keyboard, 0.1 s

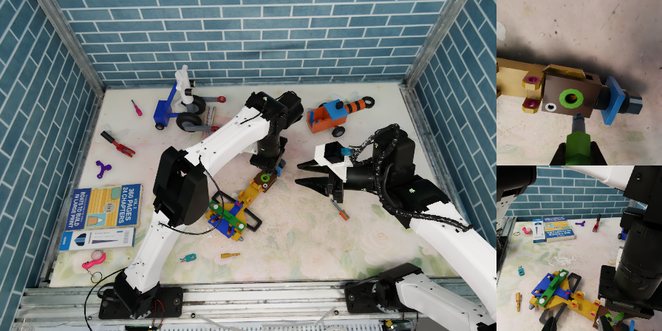R 110 586 327, -94 26 21, 19 -9 98, 32. L 50 736 434, 7 100 1, 43 -4 90, 19. Camera 833, -1 86 51, 100 1 0

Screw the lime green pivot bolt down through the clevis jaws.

L> x13
